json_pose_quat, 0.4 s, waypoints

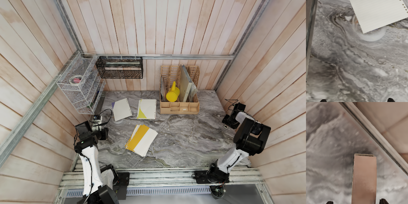R 345 -531 44, 27 -25 -93, -67 -74 1, 47. L 252 378 159, 70 0 -72, 0 -100 0, 57. Camera -113 68 884, 63 -2 -77, -2 -100 1
{"right": {"position": [0.345, -0.531, 0.044], "rotation": [0.070, 0.917, -0.351, 0.176], "gripper": 0.047}, "left": {"position": [0.252, 0.378, 0.159], "rotation": [0.000, -0.927, -0.002, -0.376], "gripper": 0.057}}

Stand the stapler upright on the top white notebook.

{"right": {"position": [0.357, -0.538, 0.020], "rotation": [0.070, 0.918, -0.345, 0.184]}, "left": {"position": [0.251, 0.378, 0.158], "rotation": [-0.001, -0.928, -0.003, -0.374], "gripper": 0.058}}
